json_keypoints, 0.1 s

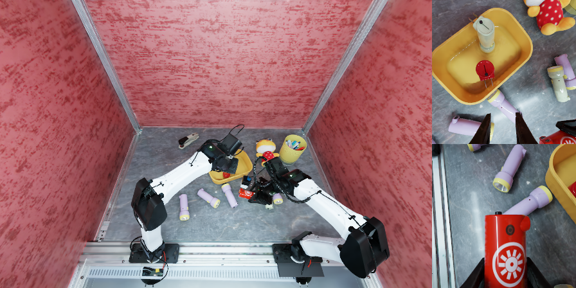R 201 -111 140, 4 55 -83, 98 -18 -8, 37. L 315 -14 202, 36 -30 -88, -37 -92 16, 23. Camera -114 61 901, 63 -2 -78, 0 -100 2
{"right": {"points": [196.5, -177.4, 239.5, 173.0, -105.7, 141.9, 229.1, -116.1, 137.5]}, "left": {"points": [271.2, 21.9, 308.2, 306.7, -33.7, 205.7, 322.7, 5.9, 198.9]}}

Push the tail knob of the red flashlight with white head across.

{"right": {"points": [200.0, -194.4, 262.4, 185.8, -113.0, 174.7, 205.7, -113.4, 173.4]}, "left": {"points": [240.0, 30.2, 321.2, 268.0, -43.7, 228.3, 292.2, -9.5, 218.4]}}
